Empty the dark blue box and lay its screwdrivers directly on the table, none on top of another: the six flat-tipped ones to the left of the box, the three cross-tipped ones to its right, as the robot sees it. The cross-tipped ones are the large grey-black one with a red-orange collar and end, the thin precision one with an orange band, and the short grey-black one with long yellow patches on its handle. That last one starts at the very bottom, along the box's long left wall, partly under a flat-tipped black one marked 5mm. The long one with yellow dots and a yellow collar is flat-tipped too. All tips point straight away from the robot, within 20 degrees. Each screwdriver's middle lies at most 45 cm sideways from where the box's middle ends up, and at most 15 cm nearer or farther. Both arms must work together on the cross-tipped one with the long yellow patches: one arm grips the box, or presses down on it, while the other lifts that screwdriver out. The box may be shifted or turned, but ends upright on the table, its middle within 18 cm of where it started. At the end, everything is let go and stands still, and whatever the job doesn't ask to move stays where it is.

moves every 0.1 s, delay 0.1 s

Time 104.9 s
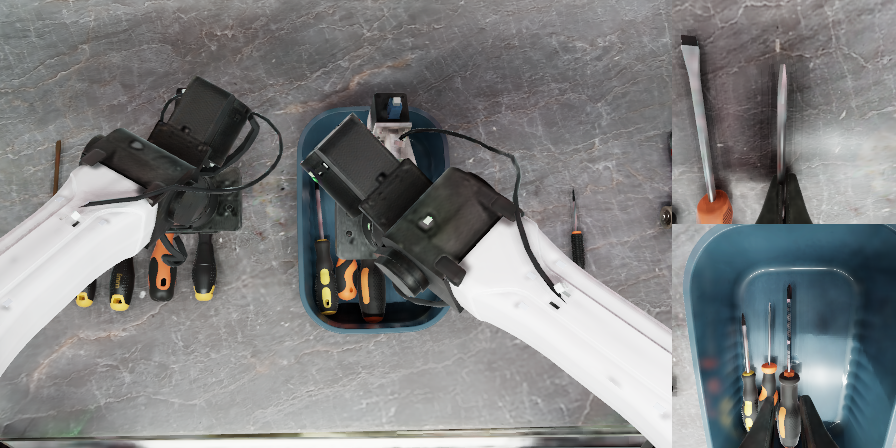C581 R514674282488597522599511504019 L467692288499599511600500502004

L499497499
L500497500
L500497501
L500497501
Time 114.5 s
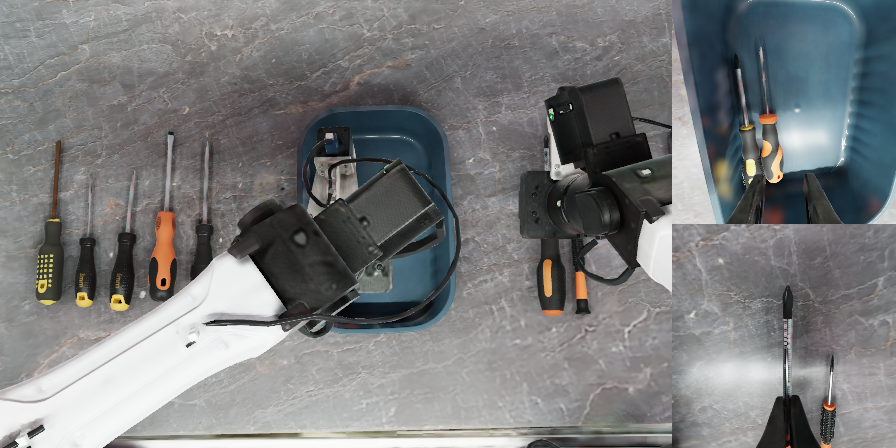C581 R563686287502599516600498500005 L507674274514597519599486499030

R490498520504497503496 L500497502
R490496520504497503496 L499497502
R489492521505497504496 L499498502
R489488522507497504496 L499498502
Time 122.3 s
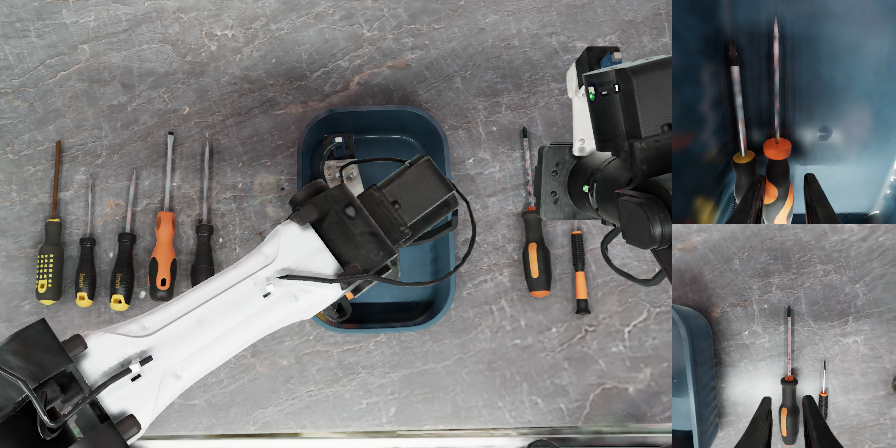C581 R560667293495594532600505502023 L507688275501599511600498507030

L500514504498500503500
L499512503
L499512503
L499511503
L499511503
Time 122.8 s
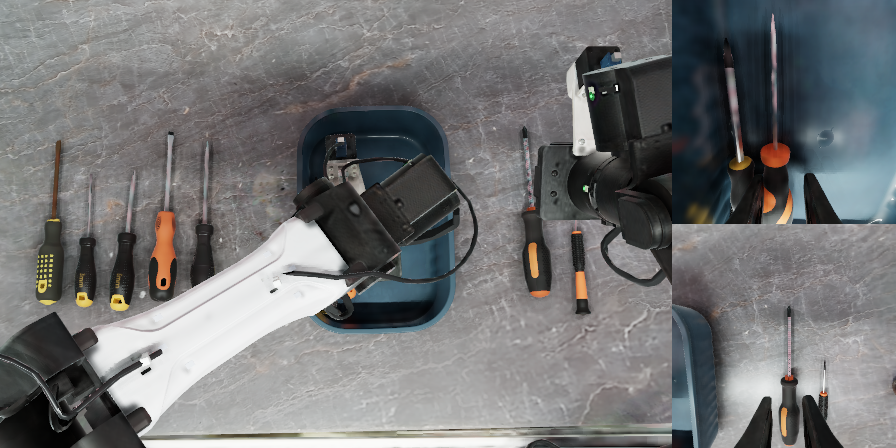C581 R560667293495594532600505502023 L507690275500599510600499507030

L499510502
L499506501
L499502500
hold
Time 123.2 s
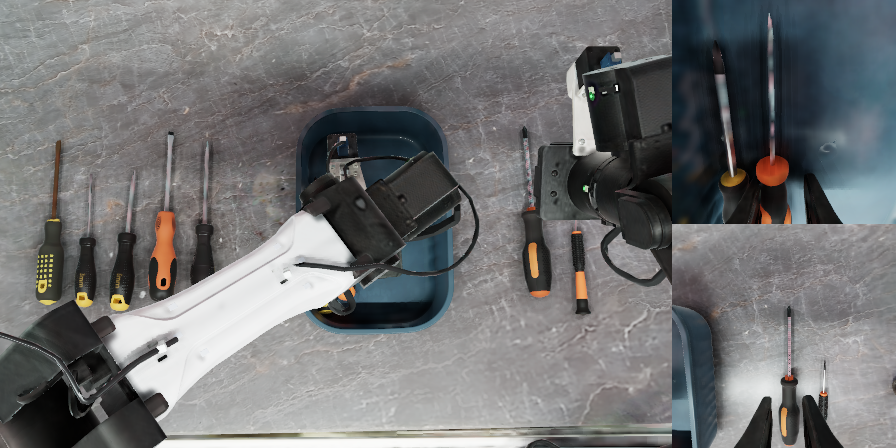C581 R560667293495594532600505502023 L507692276499600509600500507030

hold
L499501500500500500470
L499501500500500500470
L499501500500500500482
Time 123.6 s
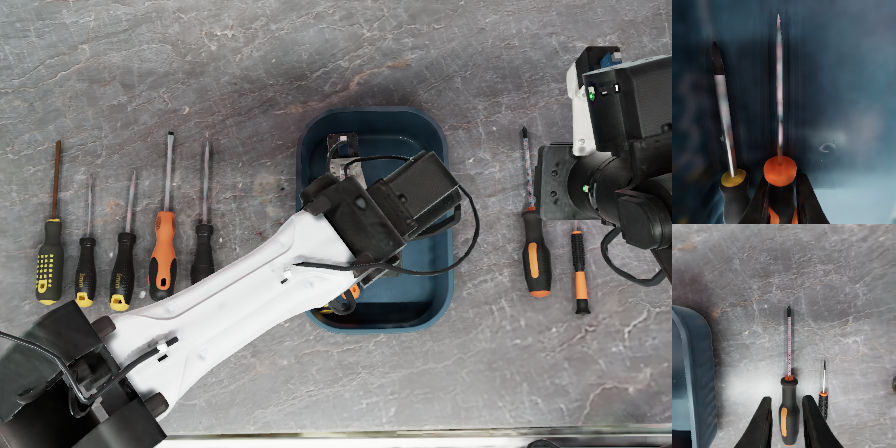C581 R560667293495594532600505502023 L507692276499600509600500507019

L499501500500500500482
L499501500500500500482
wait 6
L500492503502500498490
L499484506503500497490
L499468510506500493490
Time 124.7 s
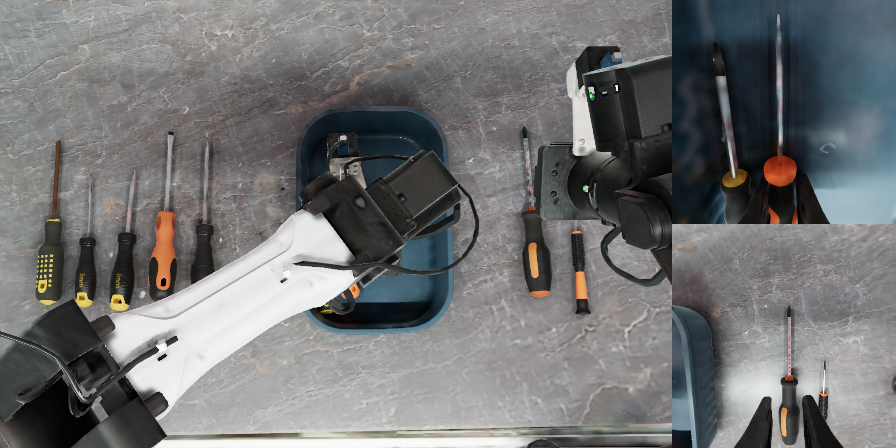C581 R560667293495594532600505502023 L507692276499600509600500507019

L501453513509500490490
L504434513512500485490
L508423511514501483490
L493427505515502484490
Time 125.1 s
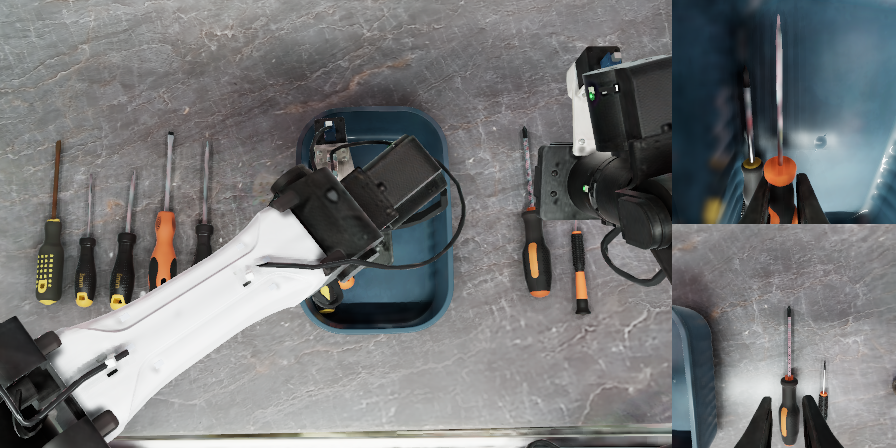C581 R560667293495594532600505502023 L506682279506599515599493508019

L477436500516502486490
L464458496513502491490
L462473498513502494490
L465483500512503495490
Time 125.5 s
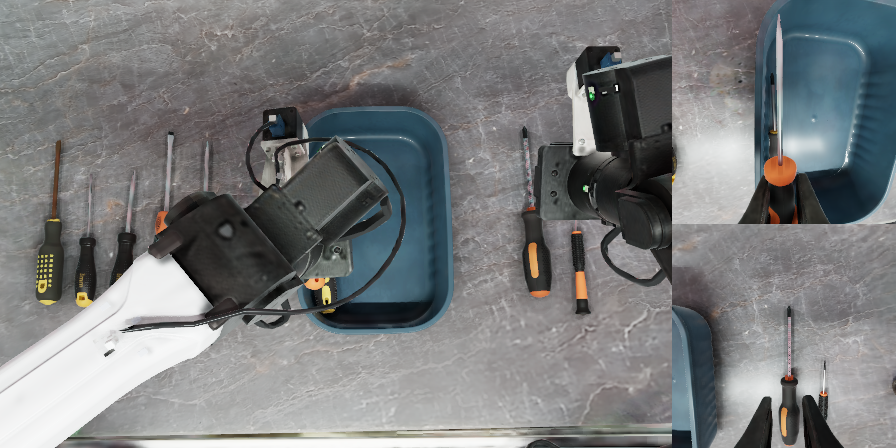C581 R560667293495594532600505502023 L497668277516595525598482506019

L478488502510503496490
L481492503509503498490
L481498504508503499490
L473505502507503501490
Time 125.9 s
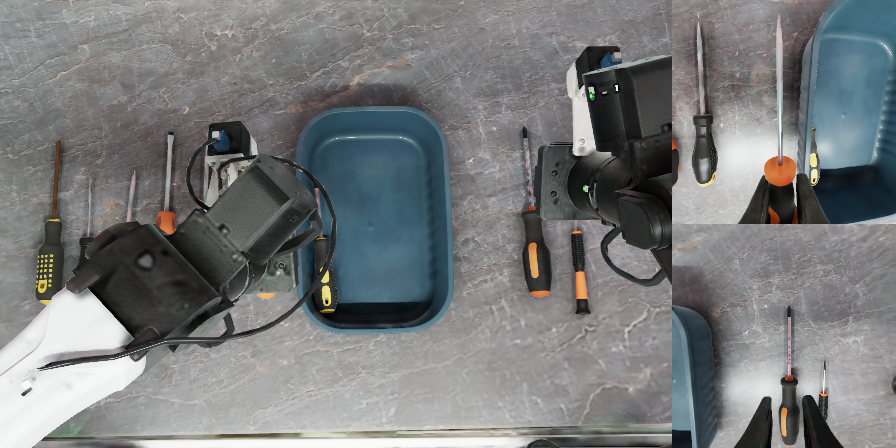C581 R560667293495594532600505502023 L486669275516595528598482503019

L480514503502502503490
L493519506499503504490
L504523508497503505490
L505520507498502504490
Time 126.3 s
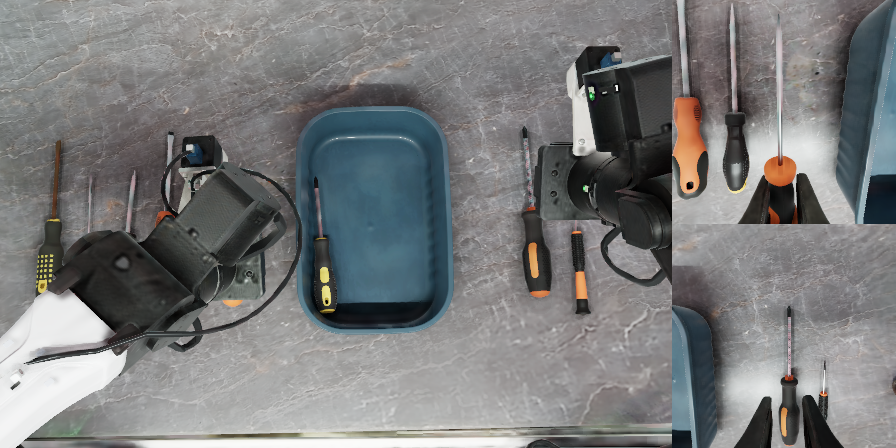C581 R560667293495594532600505502023 L477677273509597524599490503019

L506515506498501503490
L507509507500501501490
L507509508499501502490
L508507508500501501490
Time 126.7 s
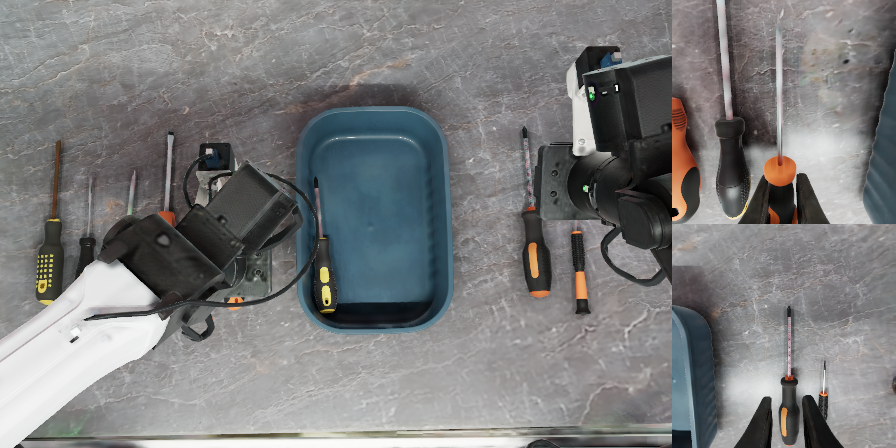C581 R560667293495594532600505502023 L476686273503599517600497502019

L509503509501501500490
L509497510502500499490
L510496511
L510496511502500499490
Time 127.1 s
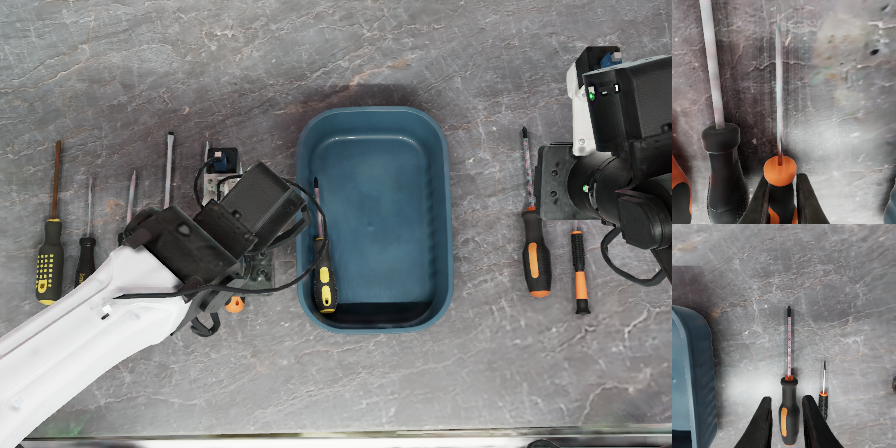C581 R560667293495594532600505502023 L476691272499599513600501502019

L509498509
L508500509501500500490
L507498508
L508495508
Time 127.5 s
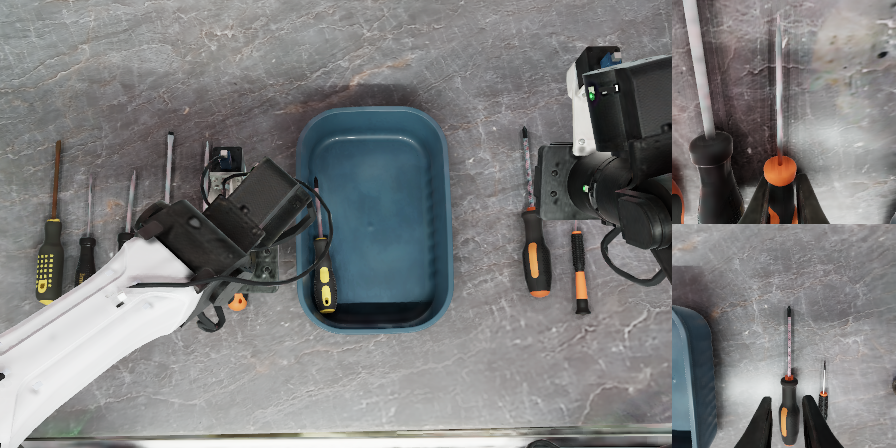C581 R560667293495594532600505502023 L477693273498599511600502502019

L507495508503500498490
L507495508503500498490
L507495508503500498490
L507495508503500498490
L507495507503500498490
L506495506
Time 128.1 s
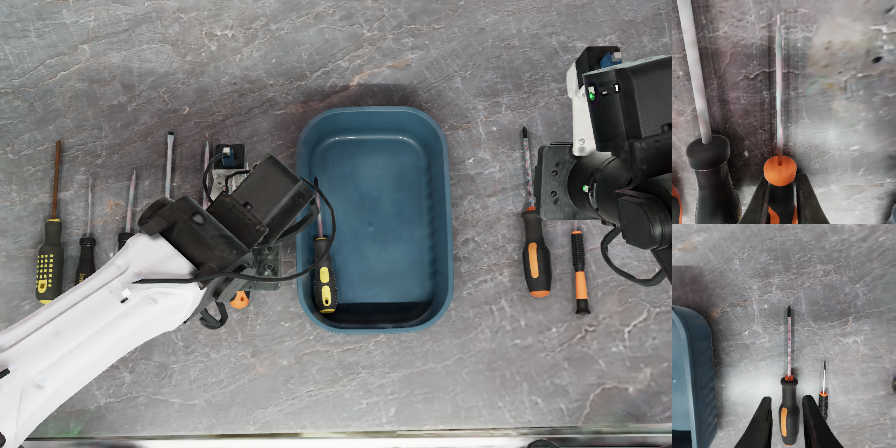C581 R560667293495594532600505502023 L477692273498599511600502502019

L503496503
L501497501
hold
hold
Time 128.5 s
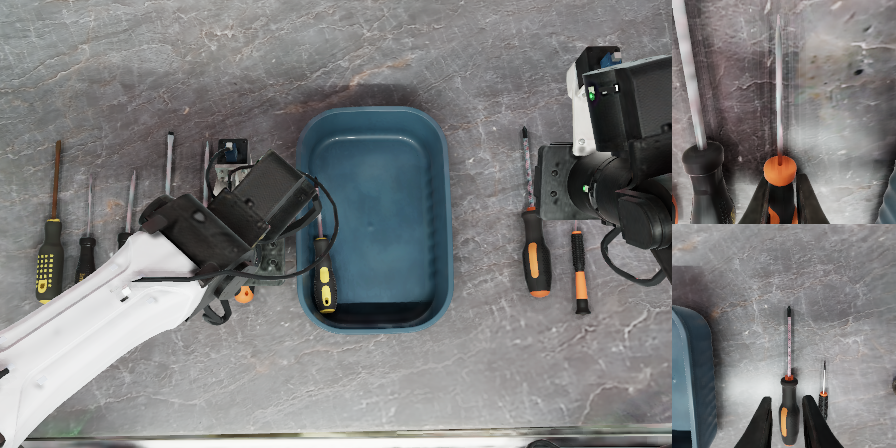C581 R560667293495594532600505502023 L478692275499599513600501502019

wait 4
L500499500500500500514
L500499500500500500512
L500499500500500500510
hold
hold
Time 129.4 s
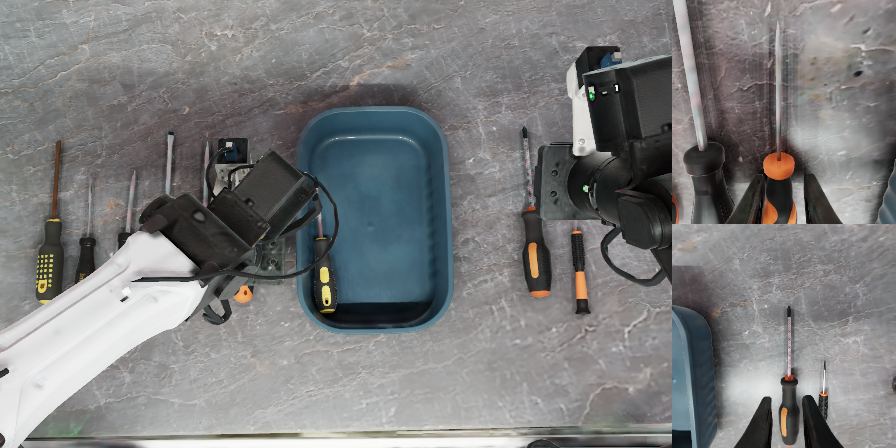C581 R560667293495594532600505502023 L478692275499599513600501502030

hold
L501489500502500498500
L501479500504500496500
L501458501508500493500
L500444501511500490500
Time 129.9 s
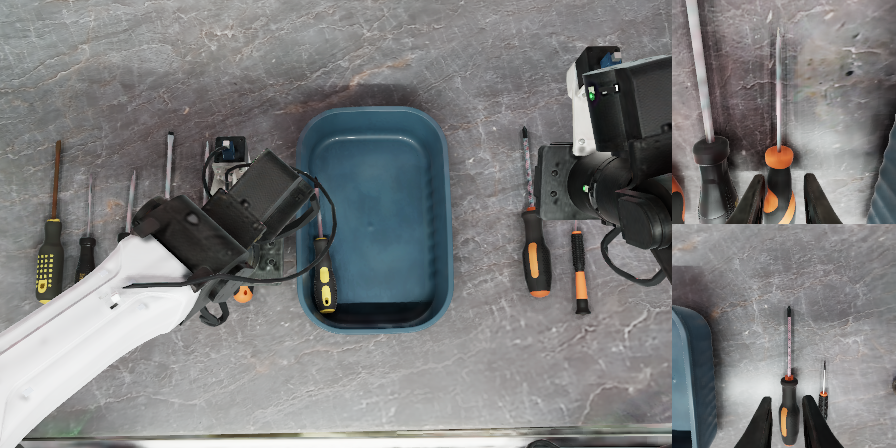C581 R560667293495594532600505502023 L478688275501599516600499502030

L504444505511506490500
L509450510509513492500
L515471515505520496500
L517487516502525498500
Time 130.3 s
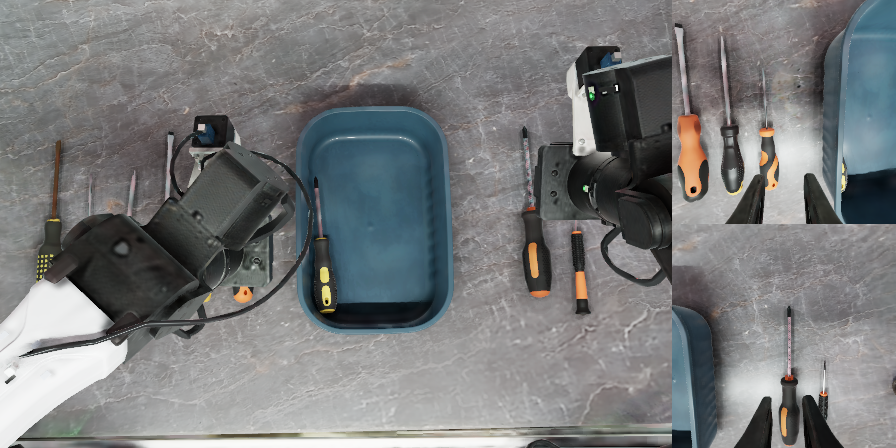C581 R560667293495594532600505502023 L481667279515594530599487493030

L518500516500528500500
L520507517498530501500
L523508518498532500500
L524506519499532500500
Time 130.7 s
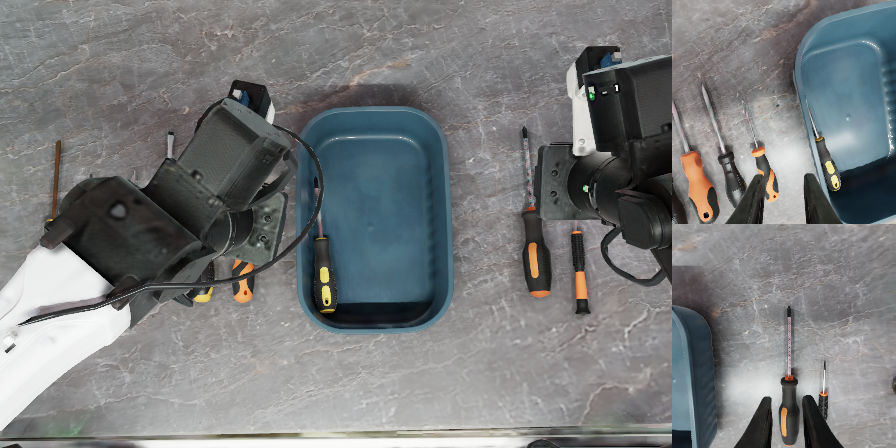C581 R560667293495594532600505502023 L485666284519594527595489472030

L524505518499532499500
L524506517499532499500
L523507517499532499500
L522507516499532499500
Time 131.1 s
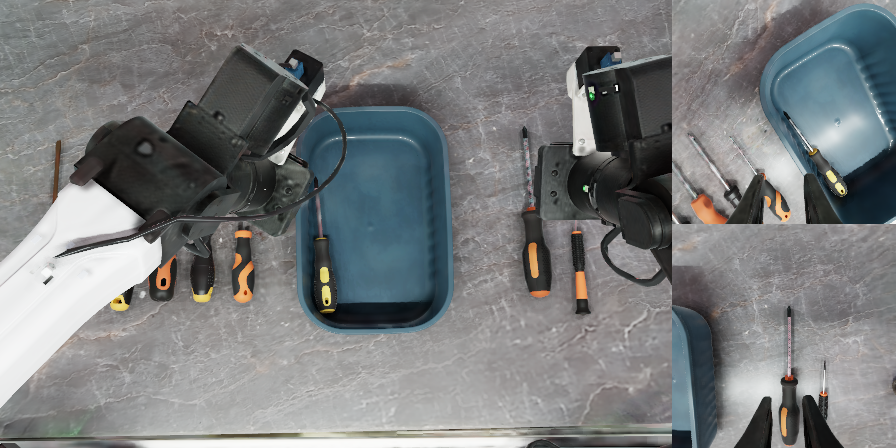C581 R560667293495594532600505502023 L491665292526594522584490446030

L523507516498533499500
L523507515498533499500
L522508515498532499500
L521510513497532499500
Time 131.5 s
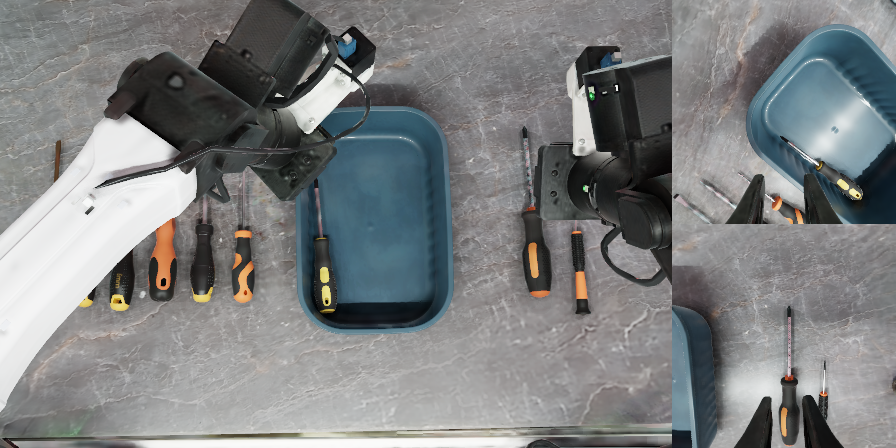C581 R560667293495594532600505502023 L498665299530594516565492424030

L520510512497532499500
L520511512496532499500
L519512511496532499500
L518513510495531499500
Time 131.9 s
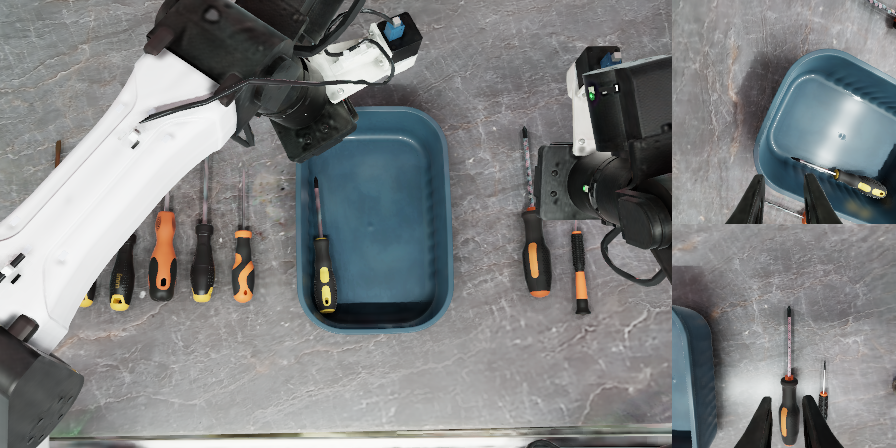C581 R560667293495594532600505502023 L504664307533594508541494409030

L511514502494524499500
L509516499494521500500
L507516496493519500500
L510515501494518499500
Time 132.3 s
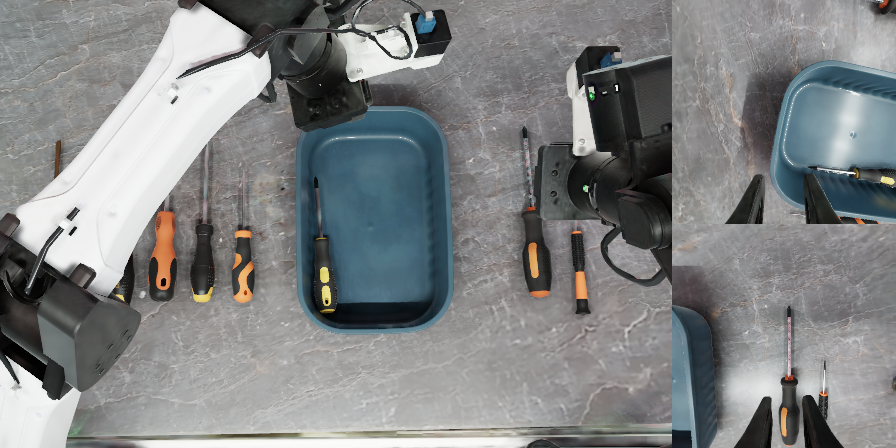C581 R560667293495594532600505502023 L509665312533595502519495402030

L508517498493514499500
L503521492492510500500
L500522489491507500500
L501522491492506499500
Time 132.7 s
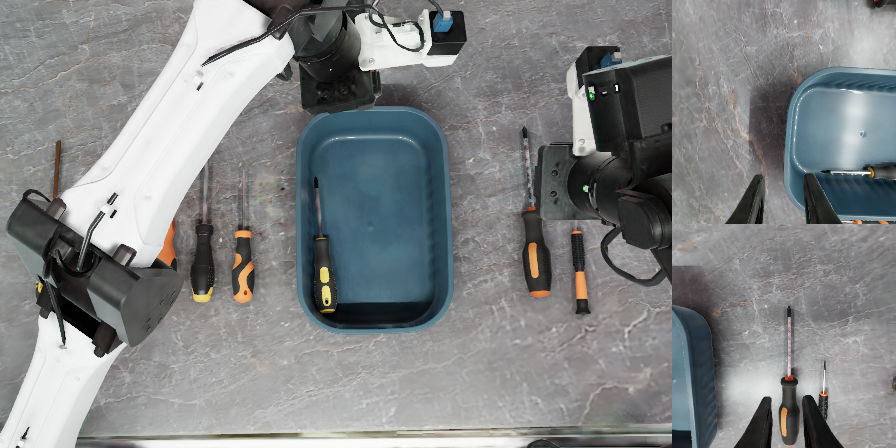C581 R560667293495594532600505502023 L511666314532595499507496400030

L503523495493505498500
L504526496493504498500
L504525496493503498500
L504523497493502498500
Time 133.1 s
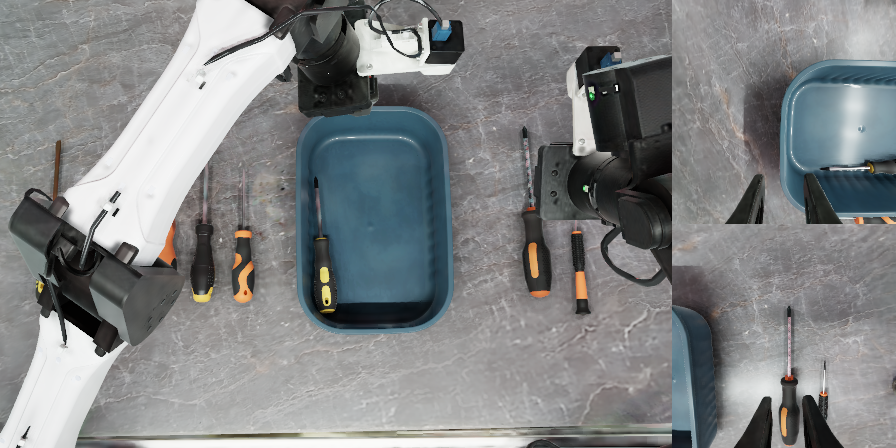C581 R560667293495594532600505502023 L510667313531595497504496400030

L505520498494502497500
L505518498494502497500
L505515498494501497500
L505515498495501496500
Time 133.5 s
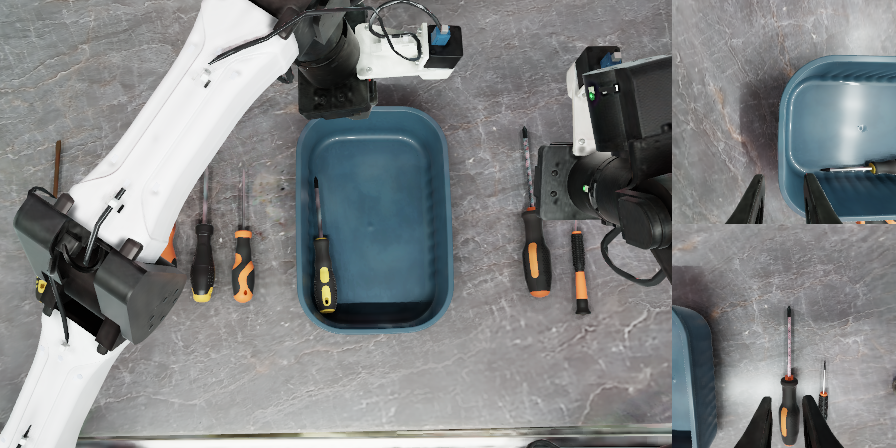C581 R560667293495594532600505502023 L510669313531595496503494400030

L503513497495501497500
L502508497497501498500
L503496501
L503496501
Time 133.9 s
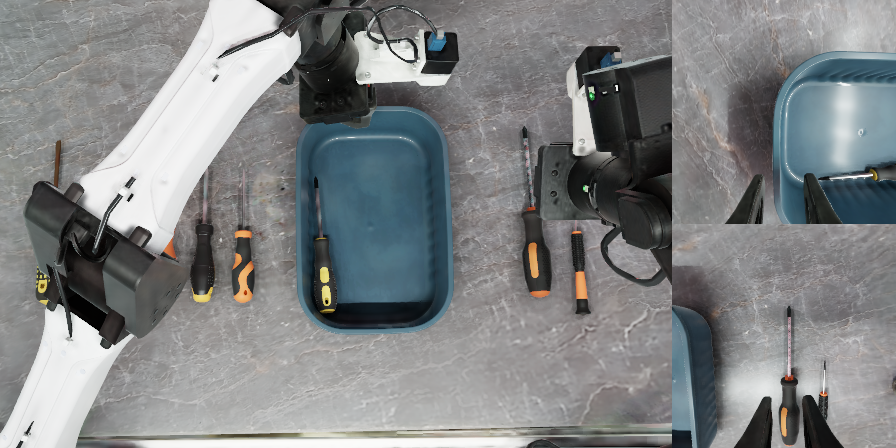C581 R560667293495594532600505502023 L511673312532594490502489401030

L501496501
L501497501
L500497500
L499497500
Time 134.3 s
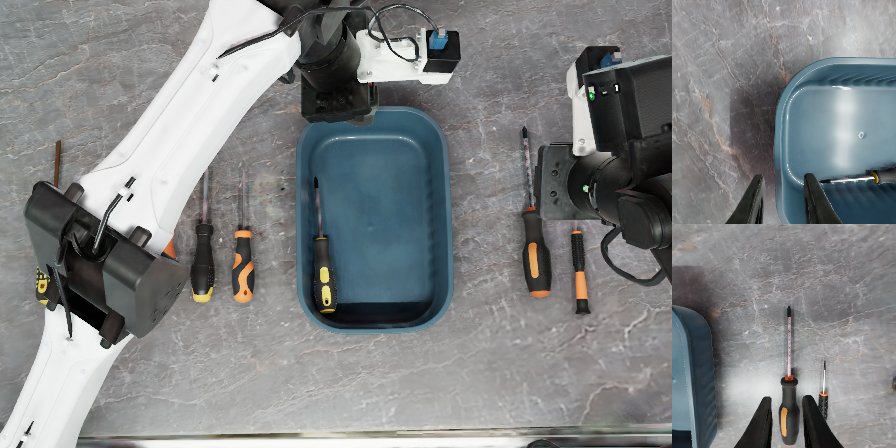C581 R560667293495594532600505502023 L512673312533594491502489401030

L500497500
L500497500
L500497500
L499497500
L499498500
L499498499
L499498499
hold
hold
L499498500
L500498500
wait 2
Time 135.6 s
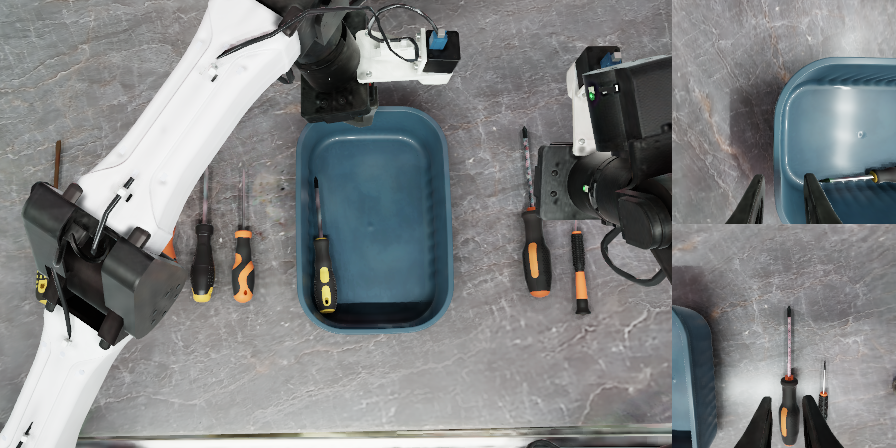C581 R560667293495594532600505502023 L511673312533594490502489401030

hold
hold
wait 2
R492501497500499501500 L499510502
R483501494500499503500 L499518503
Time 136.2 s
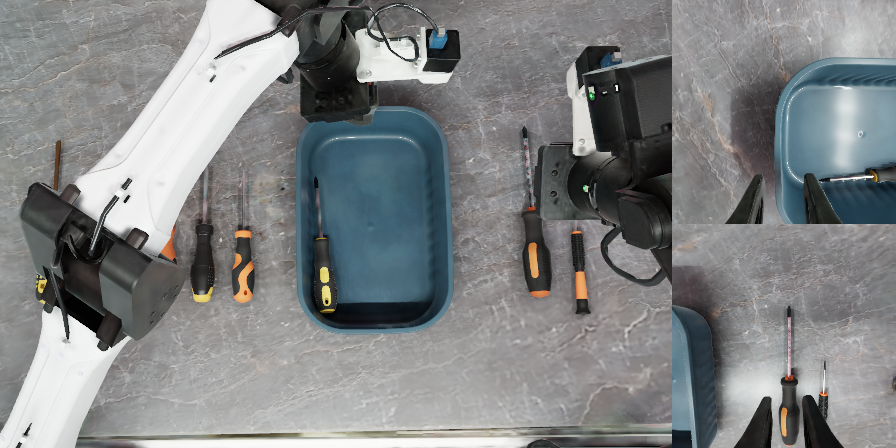C581 R560667293495594532600505503023 L511673312533594491502490401030

R470501488500498505500 L499522503
R462501484499498507500 L500521506
R463501484499499507500 L501515508
R463501484500500508500 L502505508503500498500
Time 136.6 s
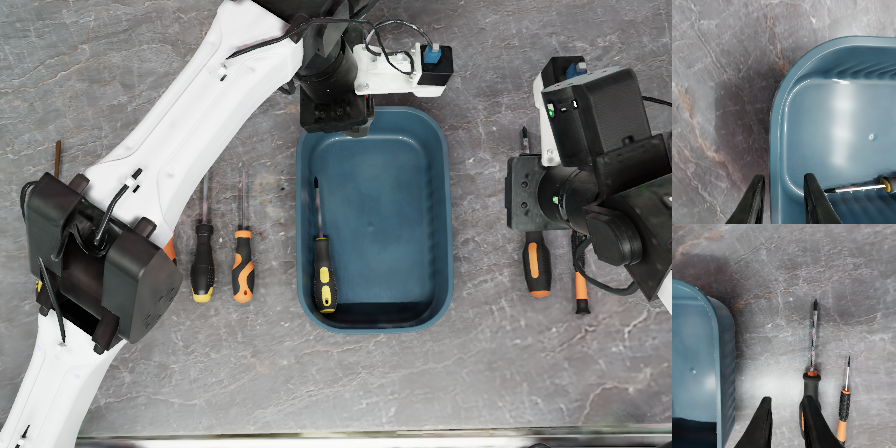C581 R551667290490595531599508507023 L511681311531594488502487401030

R462501483500501509500 L501499508503500498500
R460501482500501509500 L500496506
R458498483500501510500 L499496505
R458498484500501510500 L499497504
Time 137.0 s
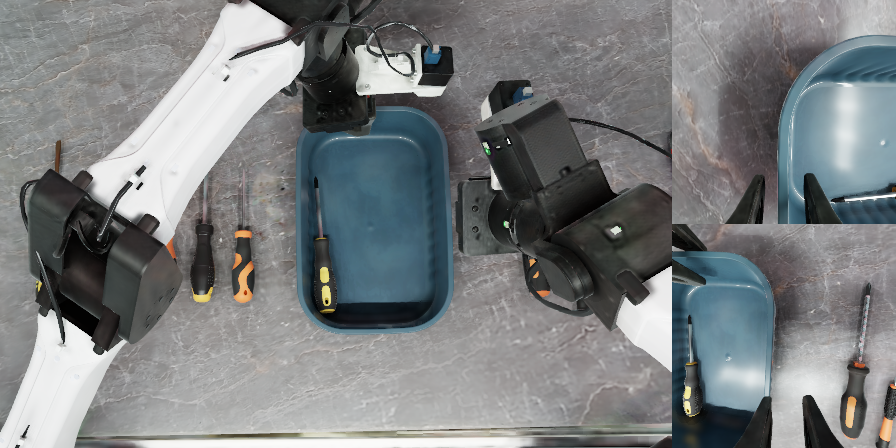C581 R539668284483594529598515510023 L511682312532594490502488401030

R458499484500501510500 L499497504
R457500484500501510500 L499497503501500499470
R457502484499501510500 L499497503501500499470
R457503485499501509500 L500497502501500499488
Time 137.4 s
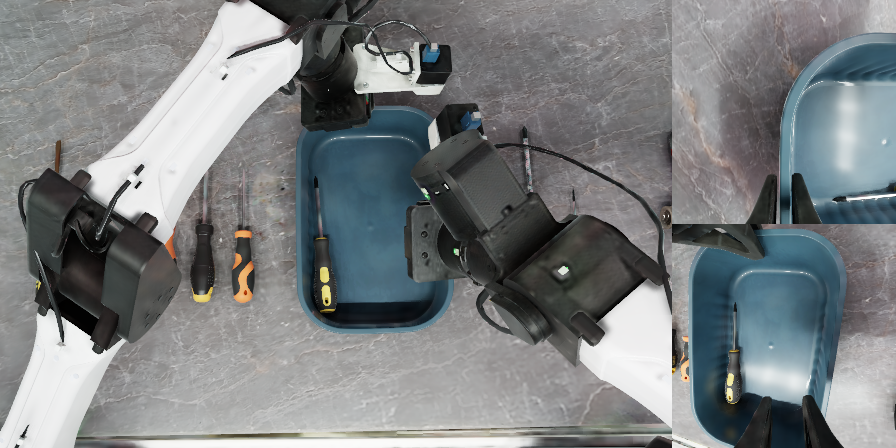C581 R523667278472592528596525513023 L511682313533594490502489401006

R471504491499501506500 L500499501500500499495
R474504493499502506500 L501499501500500499495
R475503495500502506500 L501499501500500499495
R473503494500501505500
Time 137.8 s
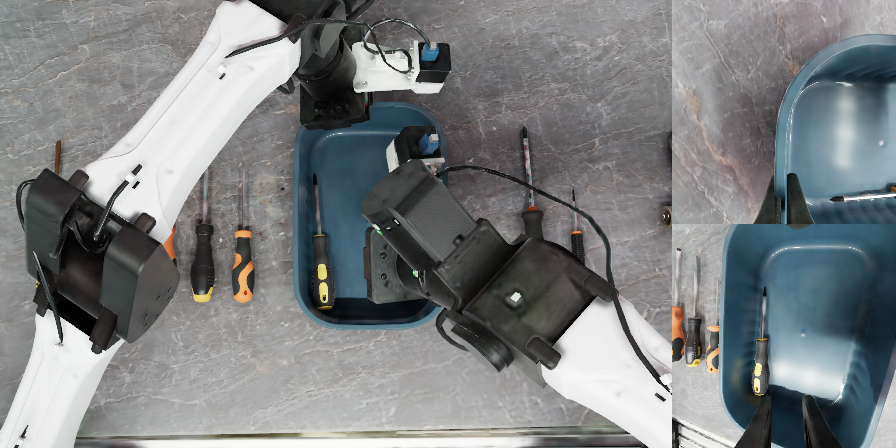C581 R516668274468591526595529512023 L511682313533594490502489401006

R474503494500500505500
R479502497500501504500
R483499500501501504500 L502499500
R487500502500501503500
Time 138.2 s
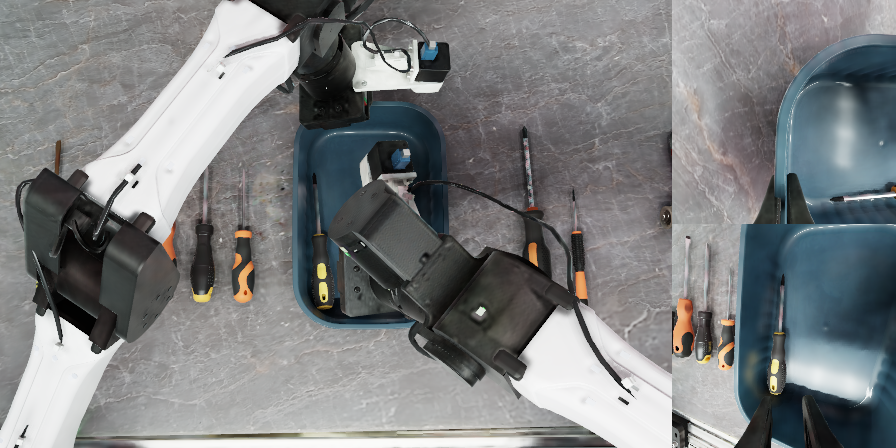C581 R510670271466591525594532512023 L510682313533594490502489401006

R490503502
R492506502500500500500
R493508501499500500500
R493508501
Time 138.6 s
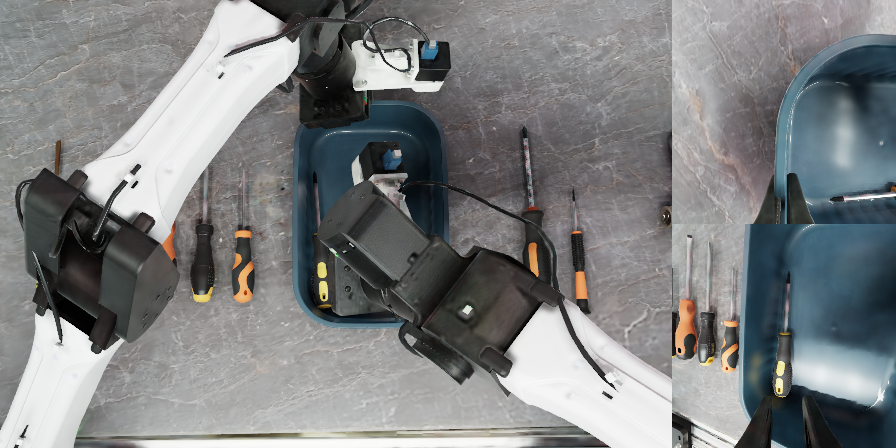C581 R508672271466591524594532512023 L511681313533594491502490401006

R493506501500500500500
R494502501
R494500501
R495499502
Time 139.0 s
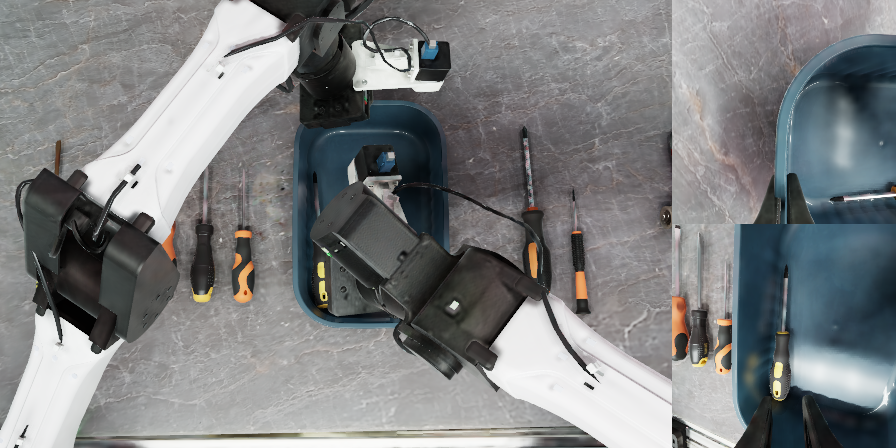C581 R507674271467592522594531511023 L511681313533594491502490401006

R495498502
R495499502
R496499502
R498499502
hold
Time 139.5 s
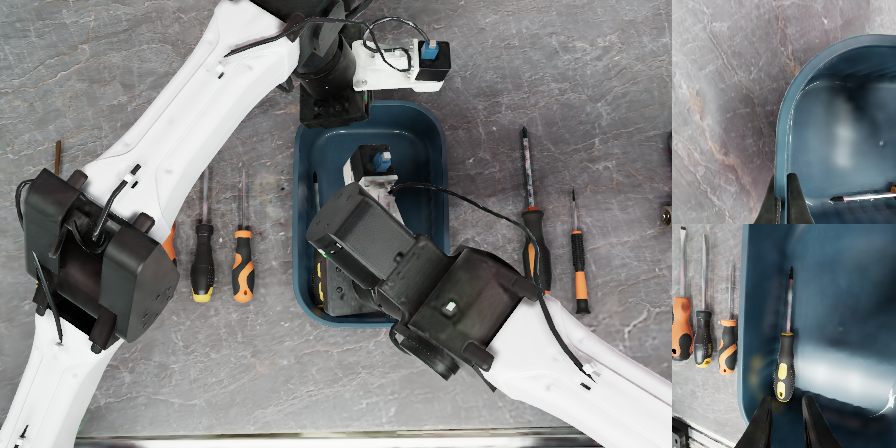C581 R506674271466591523594532512023 L511681313533594491502490401006

hold
hold
R495506504501501498500
R490513506503502497500
R489524508500502494500
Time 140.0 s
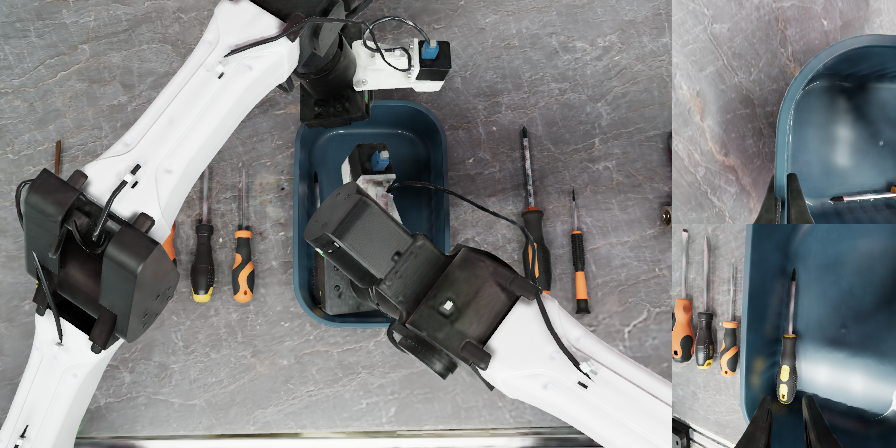C581 R505674271466591523594532512024 L511681313533594491502490401006

R492530507498502493500
R496527508498502494500
R498522507498502495500
R499517506498501496500
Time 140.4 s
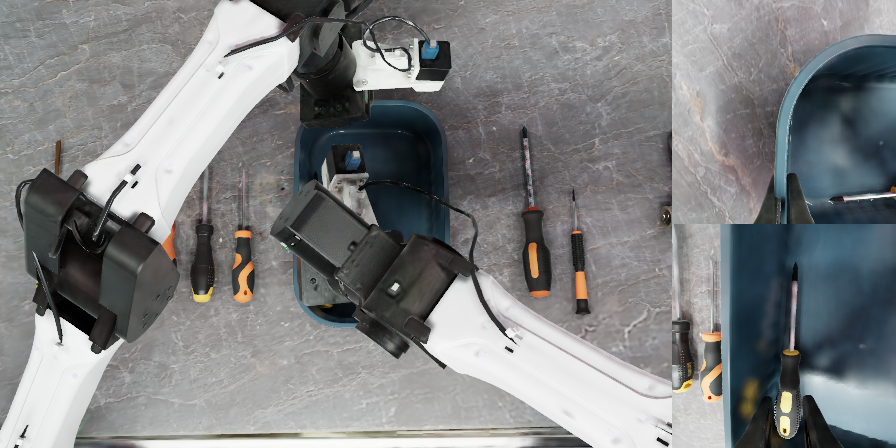C581 R502684273473594521596525510024 L511681313533594491502489401006

R499511505499501497500
R500510504499501497500
R502510503499501497500
R502511503499501496500
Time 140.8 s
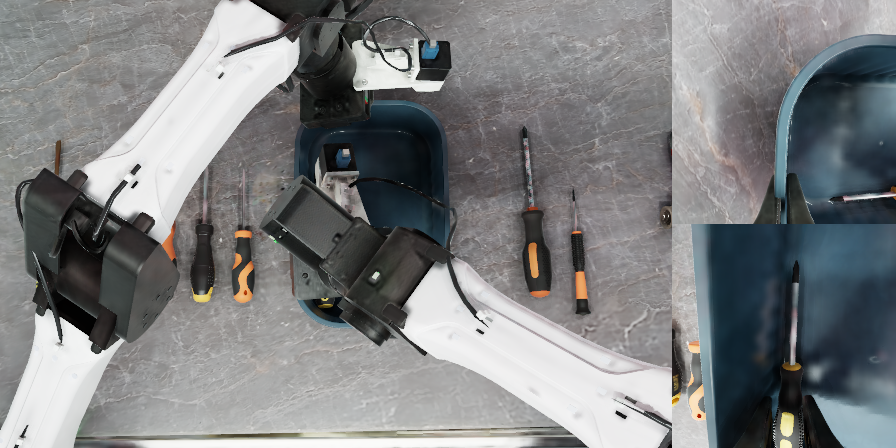C581 R500687274475595520597524509024 L511681313533594491502489401006

R503512502499501496500
R503511502498500496500
R502511501498500497500
R502508501
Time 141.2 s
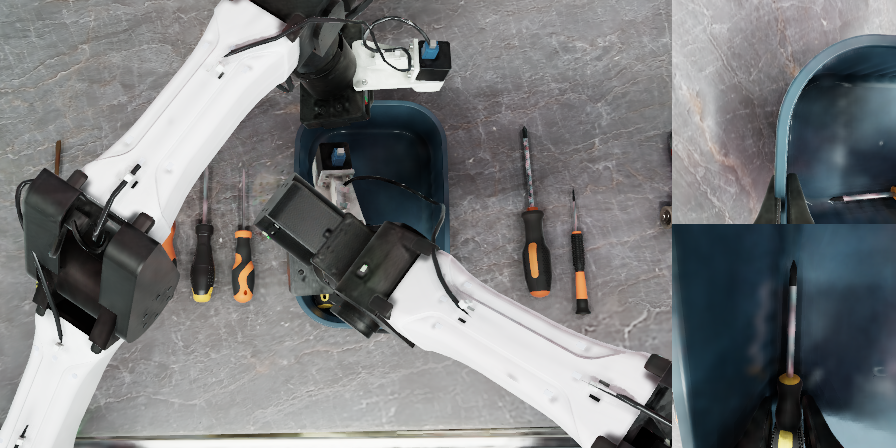C581 R500690275478596519597521509024 L511681313533594491502489401006

R502505500
R501504500
R501504500
R502504500
R502504500
R501504500
R501504500
R501504499
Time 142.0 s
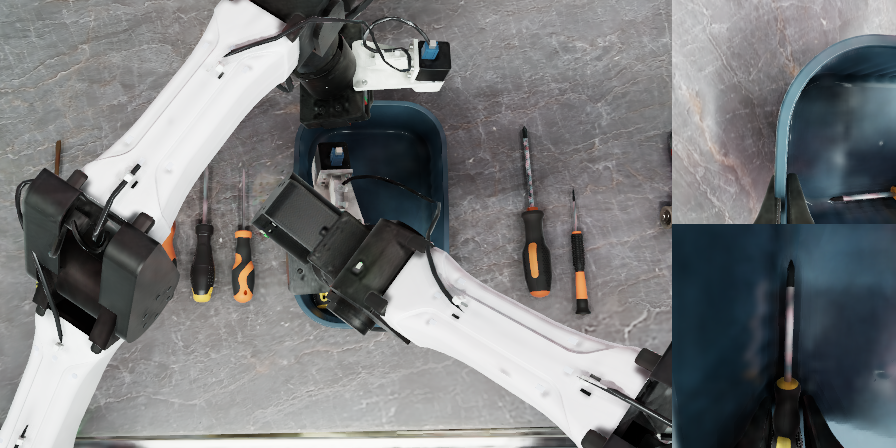C581 R500691275479596519598520509024 L511681313533594491502489401006

R501504499
R500503498
R500503499
R500503499
R501503499
R500503499
R500503499
R501503499500500499476
R501503499500500499476
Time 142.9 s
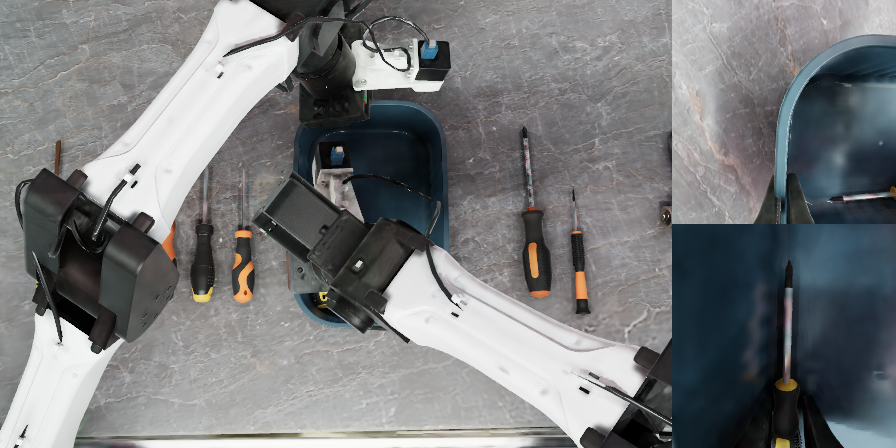C581 R500691275479596519598520508020 L511681313533594491502489401006

R502502498499500499484
R502502499499500499484
R502502499499500499484
R502502498
R502502498
R502502498
R502502498
R502502498
R502502498
R502502498
R502502498
R501502498
R502502498
R502502498
R502502498
R502502498
R504493499501500501490
R505485501502500503490
R508471502505500506490
R511456503507499509490
R514439504510500512490
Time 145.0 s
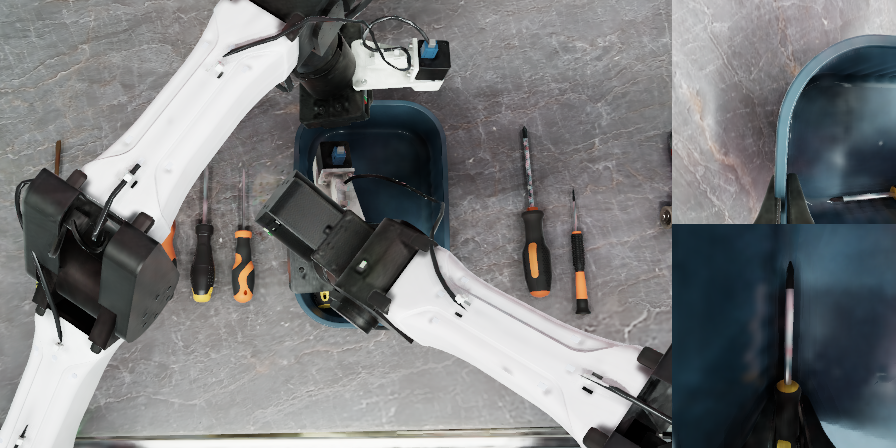C581 R501691275477596519597521509017 L511681313533594491502489401006

R511425506513500516490
R519425504514500515490
R529431502515501512490
R540453501513502505490
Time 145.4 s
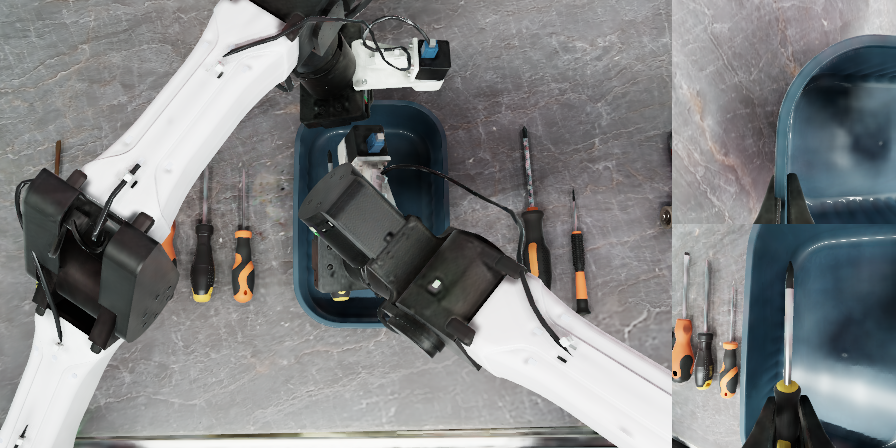C581 R505673277465589529594533511017 L511681313534594491502489401006

R546470500511503500490
R548483500510503496490
R551489500510504493490
R552488501511505493490
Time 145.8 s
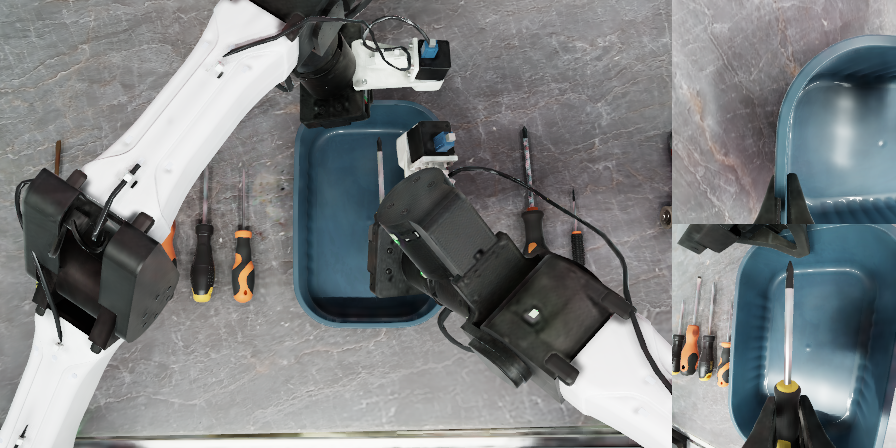C581 R518667277464586537593534511017 L511681313534594491502489401006

R552486502512505493490
R553488502512505493490
R552490502511505492490
R552493501510504491490
